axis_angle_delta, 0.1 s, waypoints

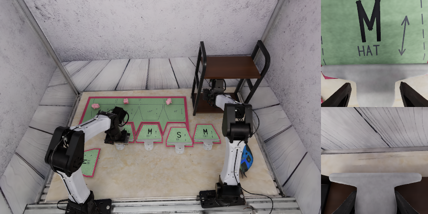R 587 -375 81, 75 -8 -66, -10 -99 0, 49. L 312 185 26, 1 0 -100, -14 -99 0, 72. Camera -135 -36 892, 62 -2 -79, -7 -100 -3

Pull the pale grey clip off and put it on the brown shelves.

right position: 0.3 0.6 -1.8; rotation: 0.12 0.97 -0.19 5.6; gripper: 3.5
left position: -0.4 0.1 -0.3; rotation: 0.05 1.00 0.05 0.9; gripper: 7.3
